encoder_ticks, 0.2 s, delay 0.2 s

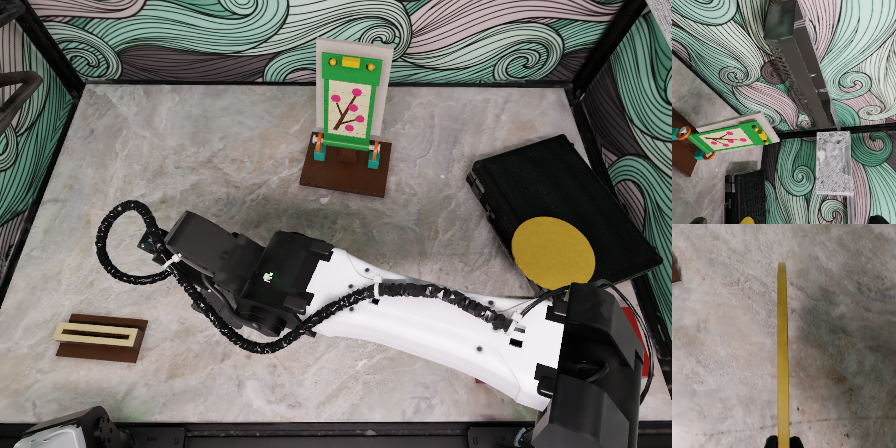R joints 67 111 94 -39 10 -4, 220 146 161, 37 44 -82, 89 -41 19, 4. L joints 16 69 92 -46 45 -58, 321 270 453, 82 -51 -26, 8 -35 93, 73. Camera 11 -5 708, 47 -1 -88, 0 -100 1
2814,3315,3121,1602,2159,2003,4,2234,2830,3089,1528,2564,1383,73

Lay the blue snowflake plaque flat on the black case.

2779,3231,3070,1522,2243,2002,0,2234,2830,3089,1528,2564,1383,74
